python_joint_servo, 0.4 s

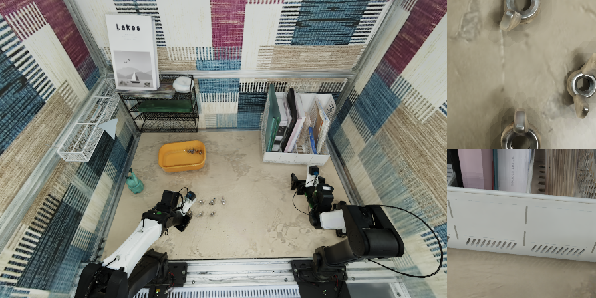R joints -2 86 13 60 -1 -3, 368 -316 98, 97 -2 -26, -1 -100 4, 89. L joints -14 58 24 -31 10 20, 206 223 33, 34 -27 -90, -59 -81 2, 4. Camera -104 64 904, 62 -1 -79, -2 -100 0
right.servo_j([-0.043, 1.507, 0.232, 1.040, -0.024, -0.044])
right.gripper.move(0.089)
left.servo_j([-0.242, 1.018, 0.421, -0.534, 0.183, 0.346])
left.gripper.move(0.004)

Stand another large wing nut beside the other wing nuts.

left.servo_j([-0.242, 1.056, 0.413, -0.493, 0.151, 0.347])
left.gripper.move(0.000)
